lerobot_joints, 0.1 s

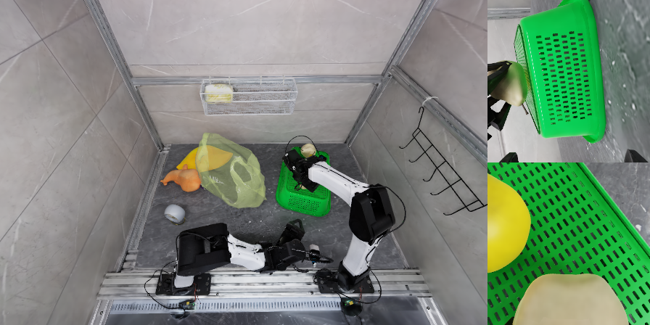R joints 26 106 83 -57 38 73, 386 -229 134, 39 -49 -78, -77 -64 2, 59. L joints -82 108 51 26 -44 69, 179 -132 105, 77 -52 -37, -30 22 -93, 68. Camera -123 76 883, 64 0 -77, -1 -100 0
{"right_j1.pos": 26.0, "right_j2.pos": 106.2, "right_j3.pos": 83.0, "right_j4.pos": -57.3, "right_j5.pos": 37.7, "right_j6.pos": 72.5, "right_grip.pos": 63, "left_j1.pos": -81.6, "left_j2.pos": 107.8, "left_j3.pos": 51.0, "left_j4.pos": 26.4, "left_j5.pos": -44.3, "left_j6.pos": 69.3, "left_grip.pos": 72}

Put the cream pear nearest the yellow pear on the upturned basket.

{"right_j1.pos": 26.1, "right_j2.pos": 106.4, "right_j3.pos": 83.8, "right_j4.pos": -57.7, "right_j5.pos": 37.6, "right_j6.pos": 72.5, "right_grip.pos": 58, "left_j1.pos": -81.6, "left_j2.pos": 107.8, "left_j3.pos": 51.0, "left_j4.pos": 26.4, "left_j5.pos": -44.3, "left_j6.pos": 69.3, "left_grip.pos": 73}
